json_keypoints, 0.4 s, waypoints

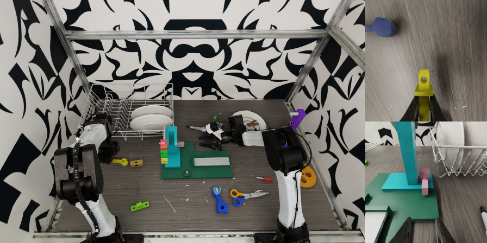R 419 -32 62, -1 96 -26, 100 1 0, 31. L 323 387 58, 0 15 -99, 97 -23 -3, 12. Camera -125 73 887, 63 -2 -78, -1 -100 1
{"right": {"points": [419.8, -147.8, 93.2, 392.9, -32.4, 61.7, 444.3, -31.8, 61.7]}, "left": {"points": [322.4, 368.2, 176.3, 338.2, 383.0, 57.2, 307.3, 390.4, 58.3]}}

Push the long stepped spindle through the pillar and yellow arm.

{"right": {"points": [419.8, -147.9, 93.2, 392.8, -32.4, 61.7, 444.4, -31.8, 61.8]}, "left": {"points": [308.1, 316.9, 174.2, 296.4, 268.1, 64.7, 276.7, 268.6, 68.4]}}
